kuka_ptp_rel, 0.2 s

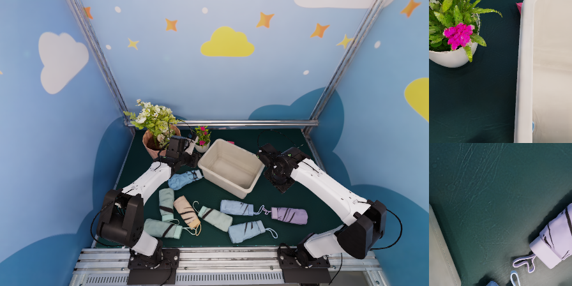R joints 33 84 80 -81 20 86, 248 -211 198, 24 -25 -94, -80 -60 -5, 45. L joints -16 88 62 -15 12 3, 409 151 177, 65 -40 -65, -45 -89 9, 45. Camera -131 66 898, 65 -1 -76, -1 -100 1

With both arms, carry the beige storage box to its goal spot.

R: PTP_REL {A1 1.48, A2 4.16, A3 1.22, A4 7.18, A5 -0.52, A6 -8.41}
R: GRIP(44.1)
L: PTP_REL {A1 -1.77, A2 2.72, A3 3.41, A4 -0.88, A5 0.16, A6 0.03}
L: GRIP(44.2)
